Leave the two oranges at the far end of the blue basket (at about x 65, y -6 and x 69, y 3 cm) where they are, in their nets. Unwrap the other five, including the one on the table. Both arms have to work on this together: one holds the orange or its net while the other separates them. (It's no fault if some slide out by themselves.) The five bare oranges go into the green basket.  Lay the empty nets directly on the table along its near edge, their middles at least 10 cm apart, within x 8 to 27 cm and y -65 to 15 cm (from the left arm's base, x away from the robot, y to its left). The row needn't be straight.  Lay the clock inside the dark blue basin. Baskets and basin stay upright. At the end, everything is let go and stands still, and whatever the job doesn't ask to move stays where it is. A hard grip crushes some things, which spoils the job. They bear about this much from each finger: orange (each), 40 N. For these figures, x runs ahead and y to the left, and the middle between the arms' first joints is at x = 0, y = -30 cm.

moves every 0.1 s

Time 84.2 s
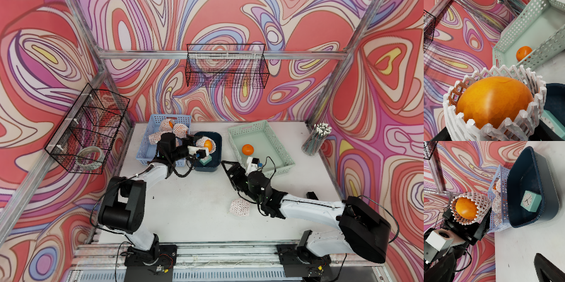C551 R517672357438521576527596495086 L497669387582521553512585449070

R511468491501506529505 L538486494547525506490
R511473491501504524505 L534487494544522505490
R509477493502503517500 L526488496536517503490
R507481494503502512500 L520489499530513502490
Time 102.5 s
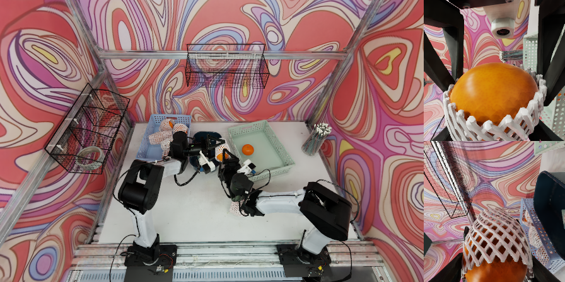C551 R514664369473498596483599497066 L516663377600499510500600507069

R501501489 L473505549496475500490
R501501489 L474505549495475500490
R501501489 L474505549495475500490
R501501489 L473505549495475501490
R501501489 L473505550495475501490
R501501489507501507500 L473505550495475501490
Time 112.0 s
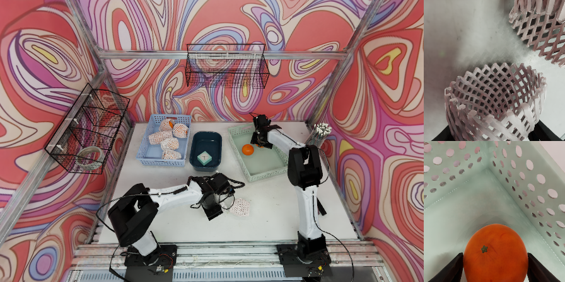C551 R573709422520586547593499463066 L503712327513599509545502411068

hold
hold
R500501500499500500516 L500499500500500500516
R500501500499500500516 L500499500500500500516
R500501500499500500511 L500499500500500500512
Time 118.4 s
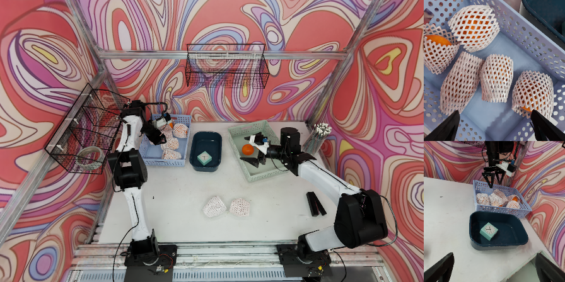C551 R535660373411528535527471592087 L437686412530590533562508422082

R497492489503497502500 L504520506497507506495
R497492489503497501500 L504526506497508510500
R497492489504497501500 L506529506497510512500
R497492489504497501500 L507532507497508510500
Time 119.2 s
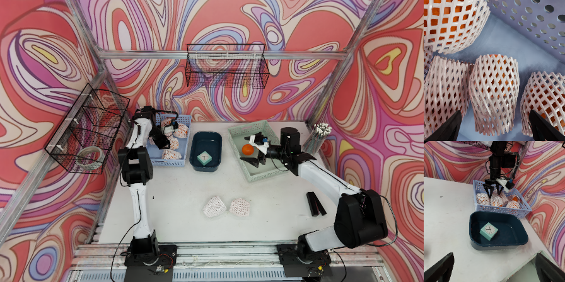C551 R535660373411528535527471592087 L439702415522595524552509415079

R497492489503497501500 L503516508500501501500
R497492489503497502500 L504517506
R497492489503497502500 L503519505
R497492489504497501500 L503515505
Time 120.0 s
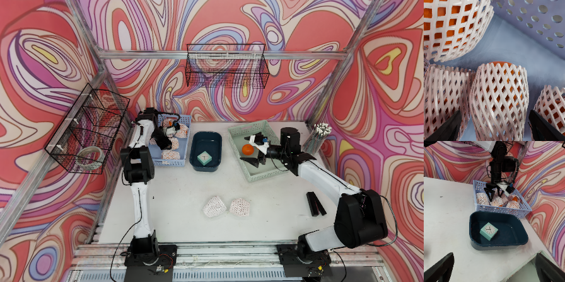C551 R535660373411528535527471592087 L440706417522594525551510415079

R497492489503497501500 L502513501
R497492489503497501500 L502511501
R497492489503497501500 L502510500
R497492489503497502500 L501509500
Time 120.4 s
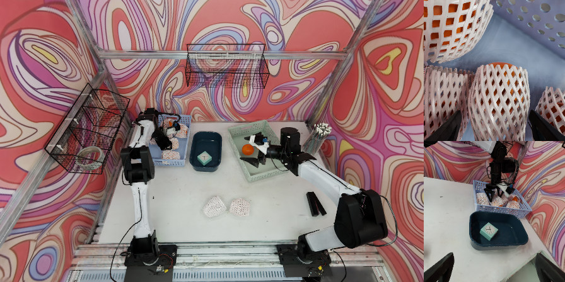C551 R535660373411528535527471592087 L441707417522594525551510415079

R497492489503497502500 L502509500
R498494490503497501500 L501509500
R497496491502497501500 L501509500
R497497492502497501500 L501509500
R497497492502497501500 L502509500
R497497492502498501500 L502509500
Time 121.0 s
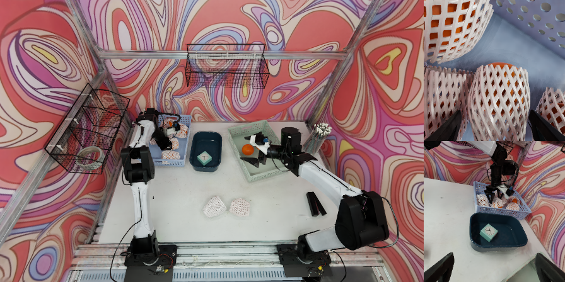C551 R535659373410527535526470592087 L441707417522594525551510415079

R498497492502498501500 L501508500
R498497492502498501500 L500507500
R498497492502498501500 L500506500
R498497493502498501500 L500506500
R498497493502498501500 L500506500
R498497493502498501500 L500506500
R498497493502498501500 L500506500
R498497493502498501500 L500506500
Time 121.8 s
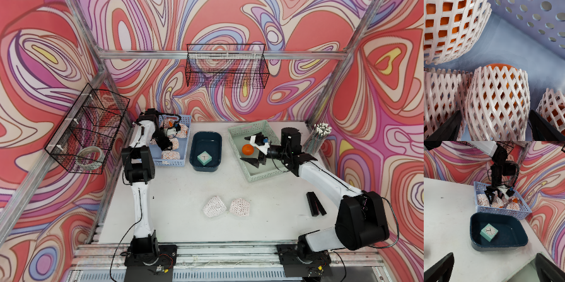C551 R535659372410527534526470592087 L441708417522595524551510415079

R497497493502498501500 L500505500
R498496495 L500502500
R499497498
hold
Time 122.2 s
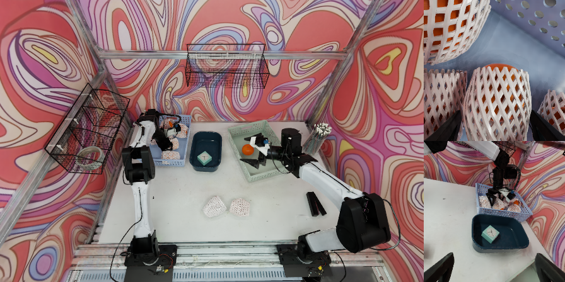C551 R534658371410526533525469592087 L441709417522595523551509415079

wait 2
L501500501
L502500501
L502500501499500500494
L501500501499500500494
L501498501500500500488
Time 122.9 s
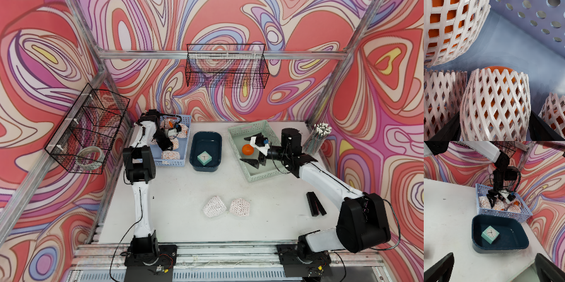C551 R534658371409526533525469592087 L441710417522595523551509414072

L500496501500500500488
L500496500500500500488
L500496500500500500488
L500496501500500500488
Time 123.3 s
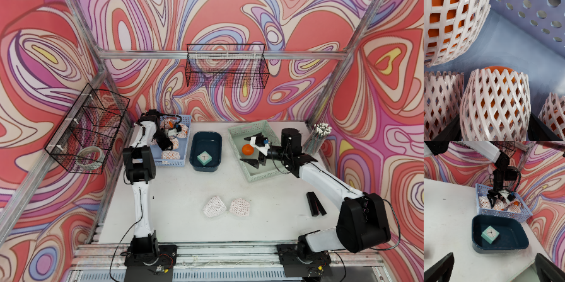C551 R534658371409526533525469592087 L441710417522595523551509415069

L500496500500500500494
L500496501500500500494
L500496501500500500494
L500496500500500500504
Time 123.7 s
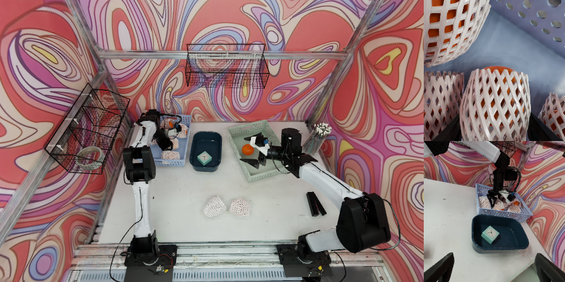C551 R534658371409526533525469592087 L441710417522595523551509415069

L500496500
L500496500
L500496500
L500496500
L500496500
L500496500
L500496500
L500496500
L500496500
L500496501
L500496501
L501496501
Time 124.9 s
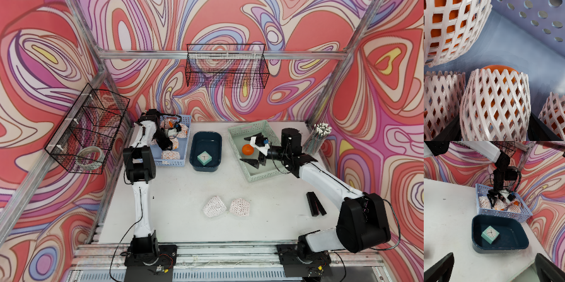C551 R534658371409526533525469592087 L441710418521595523551509415069

L501497501
L501497501
L501497501
L501497501
L501497501
L501497501
L501497501
L501497501
L501497501
L501497501
L501497501
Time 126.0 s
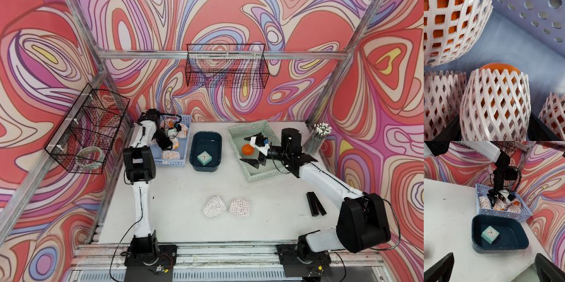C551 R534658371409526533525469592087 L441710418521595523551509415069

L501498500
L501498500
hold
L503493500501500498490
L504488499502500497490
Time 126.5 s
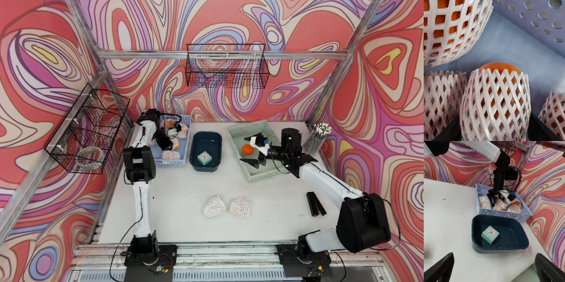C551 R534658371409526533525469592087 L441710418521595523551509415068

L509473497504500493490
L514457496506500490490
L522437492509501485490
L527418490512501481490
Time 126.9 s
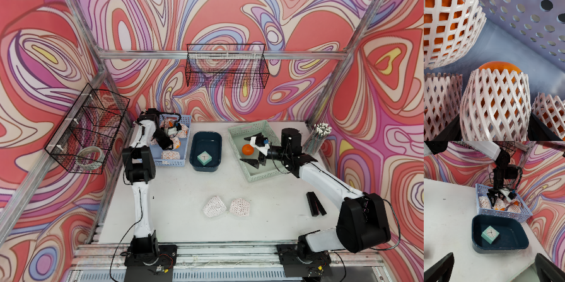C551 R534658371409526533525469592088 L444705416527593523552506415068

L539410484514506480490
L549412478515511479490
L564430466514521480490
L576445459514529482490
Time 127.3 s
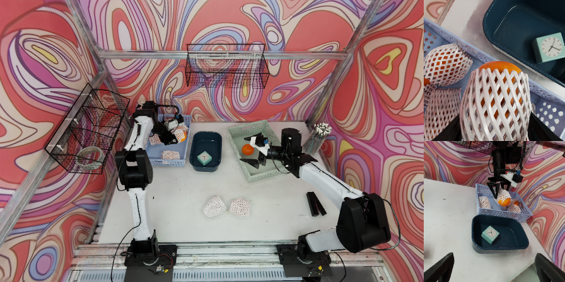C551 R534658371409526533525469592088 L457685409544585528545506411068

L582455456515533483490
L583456457518535483490
L580455458520534482490
L576453459520533481490
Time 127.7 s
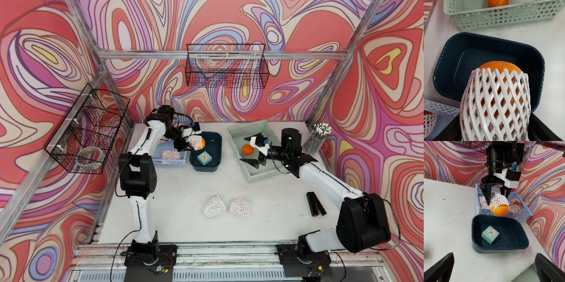C551 R534658371409526533525469592088 L482680394561577516515509402068

L568454463519530481490
L561456466518527482490
L549461471515522483490
L540464475513519485490
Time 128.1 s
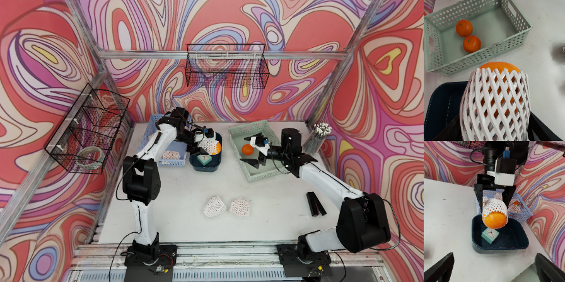C551 R534658371409526533525469592088 L500674385573568507492518402068

L529467482511514487490
L521469485510511488490
L513471489509508490490
L508473491508505491490
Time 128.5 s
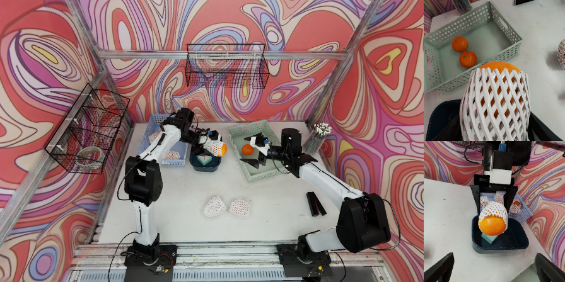C551 R534658371409526533525469592088 L505673382576565503485522404068

L505474492507504492490
L505475492506504492490
L505474493506504492490
L505475493506504492490
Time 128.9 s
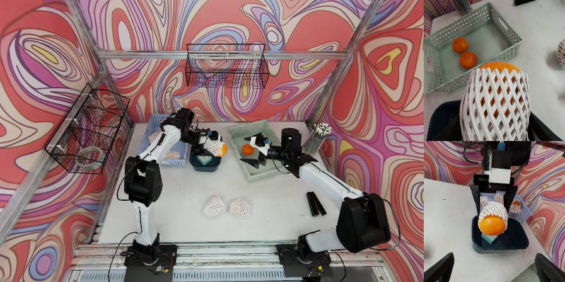C551 R534658371409526533525469592088 L505672382576564503485523404068

L504475493506503493490
L504475493506503493490
L504475493506503493490
L504475493506503493490
L504475493506503493490
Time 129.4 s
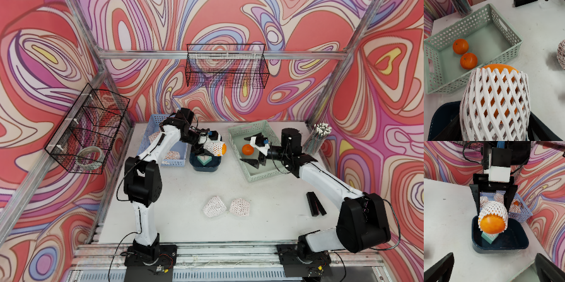C551 R534658371409526533525469592088 L506671381577563504485524404068

L504478494505503493490
L503485496503503495490
L502495499501502497490
L501502500
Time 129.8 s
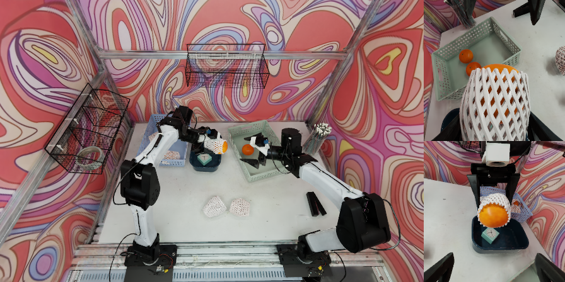C551 R534658371409526533525469592088 L507665380581559505484529406068

L500503501
L500503501
L500503501
L500504501
L500504501
L500504501
L500504501
L500504501
L499504501
L499504501
R494501502500500499500 L499504501
R488501504500499498500 L499504501
R475503509499499496500 L499504501
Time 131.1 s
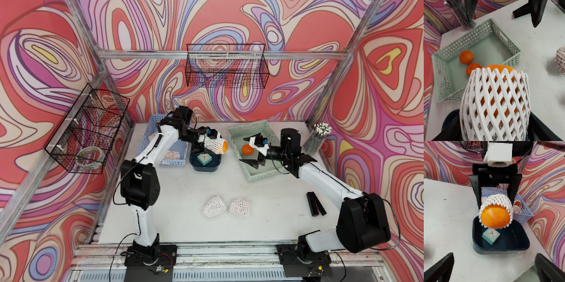C551 R533658370409526532523469592088 L507665380581559504483530406068

R464504515499499493500 L500504501
R469506517499500493500 L500504501
R472510517498502494500 L500504501
R475513517498503495500 L500504501
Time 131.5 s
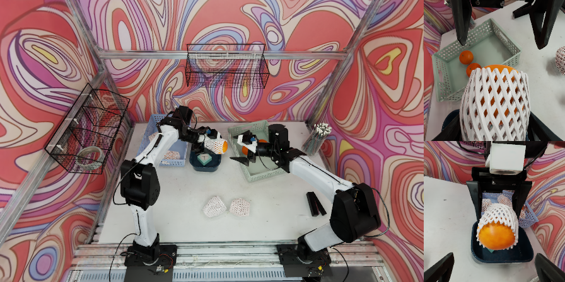C551 R523658373409530529519467593088 L507665380581558504483530406068

R475512516498503496500 L500504501
R476511516498503497500 L500504501
R481507515499503498500 L500504501
R483505515500503499500 L500504500
